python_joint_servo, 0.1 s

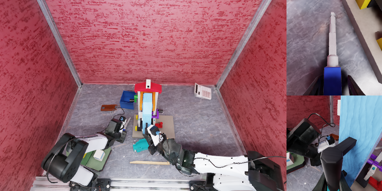R joints 68 72 30 27 23 6, 207 23 200, 70 67 -24, 69 -72 1, 18. L joints -24 87 28 5 -2 -4, 299 179 18, 55 -20 -81, -34 -94 0, 47. Camera -122 37 898, 65 1 -76, 2 -100 1
right.servo_j([1.185, 1.260, 0.519, 0.478, 0.408, 0.109])
right.gripper.move(0.018)
left.servo_j([-0.427, 1.510, 0.483, 0.079, -0.041, -0.063])
left.gripper.move(0.047)

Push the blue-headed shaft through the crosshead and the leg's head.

right.gripper.move(0.000)
left.servo_j([-0.418, 1.523, 0.484, 0.101, -0.027, -0.052])
